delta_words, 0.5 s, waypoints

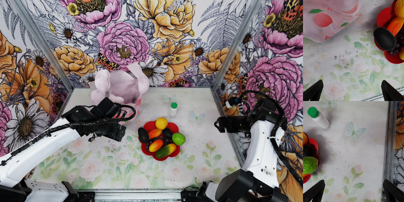R 355 573 344, -14 84 53, 99 8 13, 94. L -175 595 316, 13 93 35, 94 0 -35, 94. Camera 797, 0 76 64, 100 0 0

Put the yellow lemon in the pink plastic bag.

R left 15 down 1 near 20 tipnear 4 ccw 3 tipleft 5 L right 150 down 1 near 25 tipaway 9 cw 5 tipleft 3
